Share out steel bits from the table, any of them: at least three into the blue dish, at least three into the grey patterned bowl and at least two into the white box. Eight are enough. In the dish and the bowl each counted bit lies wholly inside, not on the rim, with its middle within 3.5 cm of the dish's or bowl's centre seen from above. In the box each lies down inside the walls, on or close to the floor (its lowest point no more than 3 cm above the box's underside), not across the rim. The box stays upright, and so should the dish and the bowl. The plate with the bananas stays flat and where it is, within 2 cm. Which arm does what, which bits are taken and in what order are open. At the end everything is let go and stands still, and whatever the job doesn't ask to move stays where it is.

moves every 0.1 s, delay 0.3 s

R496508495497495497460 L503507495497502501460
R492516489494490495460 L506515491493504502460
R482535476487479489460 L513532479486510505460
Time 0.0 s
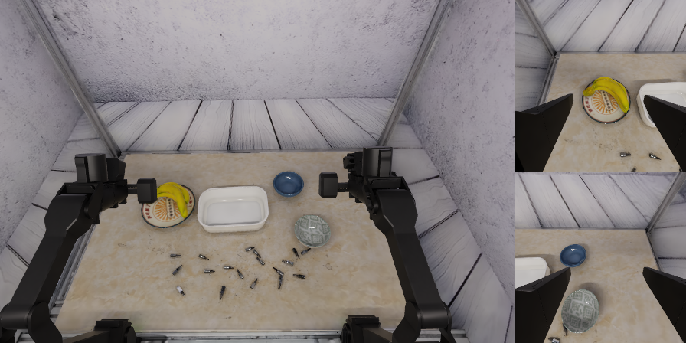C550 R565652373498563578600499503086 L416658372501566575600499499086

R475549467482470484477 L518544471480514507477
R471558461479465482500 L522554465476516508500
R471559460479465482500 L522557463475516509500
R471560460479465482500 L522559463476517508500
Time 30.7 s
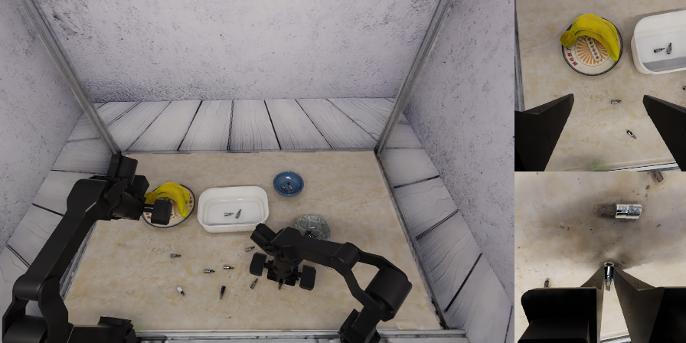C550 R521724328500600498597499474008 L425675358504593537599500488085

hold
R500491504
R501482508501500500492
R503469528504500501492
R507463545507500501492
R509463561509500502492
R510469565509500502492
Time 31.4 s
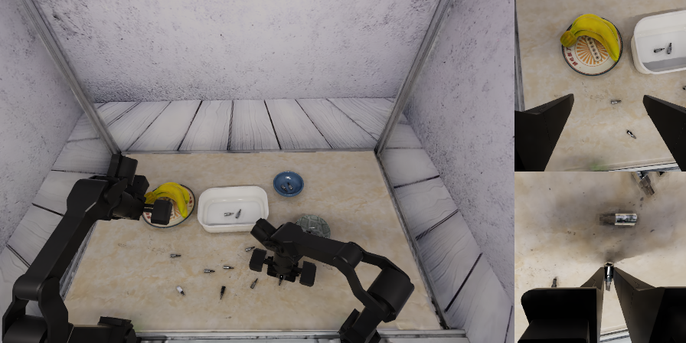C550 R521719331500600499596500473008 L425675358504593537599500488085

R510475569509500502492
R510478570509500501492
R510483572509500502492
R510486573510500502492
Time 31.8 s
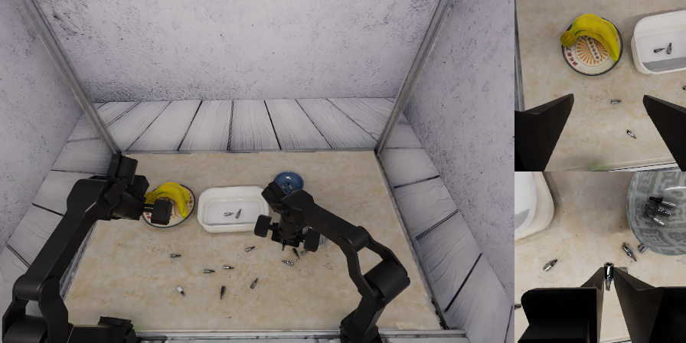C550 R524704359496599512596507474008 L425675358504593537599500488085

R510492573510500502492
R509496573510500502492
R509507572509500502492
R509515571509500502492
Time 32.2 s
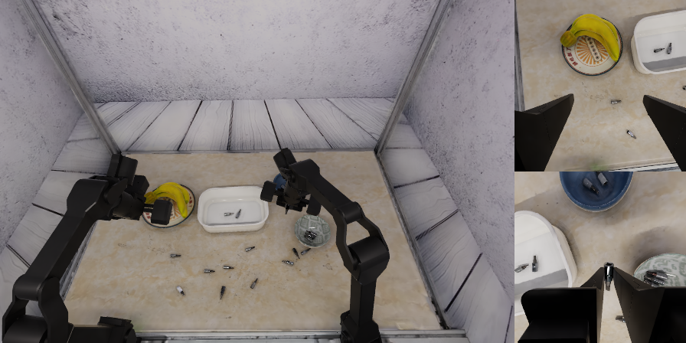C550 R528700384494597524596512474008 L425675358504593537599500488085

R508528555507500502492
R505537539505500501492
R502534520
R499524508
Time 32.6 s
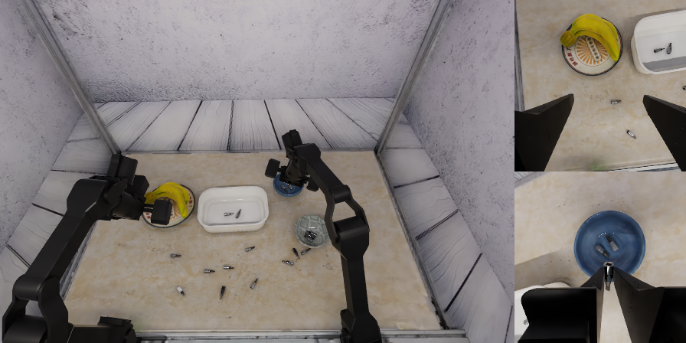C550 R532706415491593537595519476008 L425675358504593537599500488085

R499511501500499500514
R500505501500500500511
R500502500500500500510
hold
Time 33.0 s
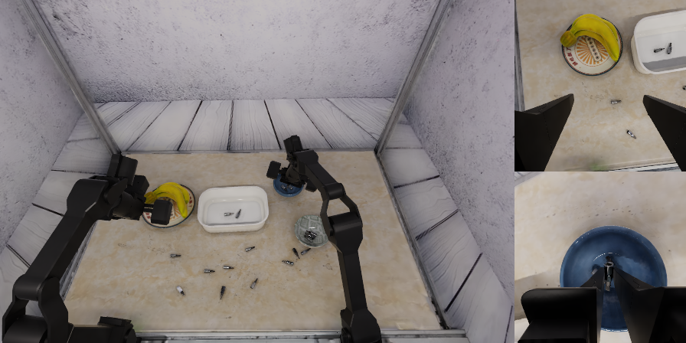C550 R533716420490592538595520477008 L425675358504593537599500488085

hold
hold
hold
hold
